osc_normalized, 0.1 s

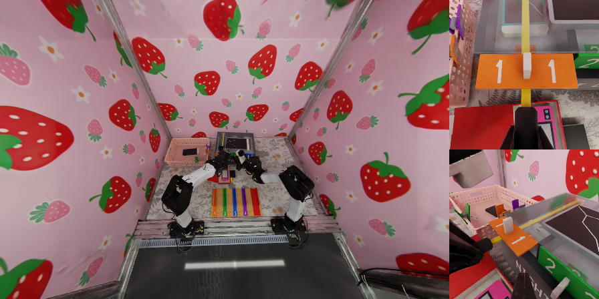R 409 7 147, 68 72 -16, 73 -69 0, 0. L 392 98 129, 68 -6 -73, -9 -100 0, 20. Camera -119 87 893, 63 -2 -77, -3 -100 0

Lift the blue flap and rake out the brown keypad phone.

[0.000, 0.000, 0.000, 0.000, 0.000, 0.000, 1.00, 0.000, -0.003, -0.012, 0.003, 0.010, -0.001, 1.00]
